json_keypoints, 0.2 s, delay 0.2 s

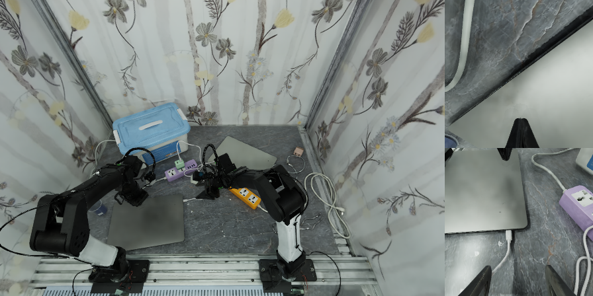R 300 35 56, -7 82 -57, 100 8 0, 56. L 248 285 52, -1 1 -100, -51 -86 -1, 0. Camera -127 -68 887, 63 0 -78, 0 -100 0
{"right": {"points": [308.5, -63.3, 124.0, 262.6, 31.9, 55.7, 338.3, 37.9, 55.3]}, "left": {"points": [248.9, 284.1, 172.3, 243.0, 276.6, 52.2, 253.3, 293.8, 52.3]}}

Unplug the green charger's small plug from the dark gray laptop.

{"right": {"points": [308.2, -54.0, 126.9, 253.8, 39.6, 62.6, 329.3, 51.1, 60.8]}, "left": {"points": [248.8, 283.6, 170.9, 242.8, 276.5, 50.8, 253.0, 293.7, 51.0]}}
